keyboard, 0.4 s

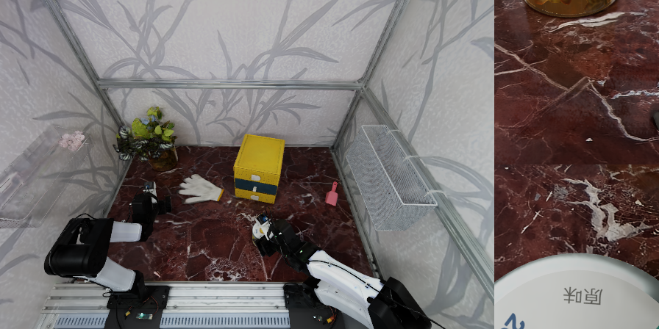R 71 829 326, -46 69 55, 77 0 64, 78. L -391 835 491, -14 52 85, 99 4 14, 91. Camera 887, 1 77 64, 100 -1 0

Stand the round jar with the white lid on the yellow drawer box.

R> r2 x42
